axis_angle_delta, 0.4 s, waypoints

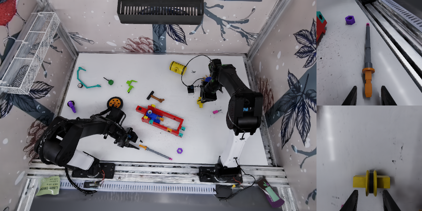R 381 -237 59, -2 22 -98, 100 2 -1, 36. L 125 93 29, -29 -79 -54, -92 38 -6, 33. Camera -100 -22 908, 45 3 -89, 4 -100 -1

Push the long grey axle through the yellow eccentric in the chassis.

right position: 0.2 0.4 -1.5; rotation: 0.54 -0.84 0.08 1.1; gripper: 3.7
left position: -0.3 -1.0 -1.0; rotation: 0.28 0.32 0.91 1.7; gripper: 3.1
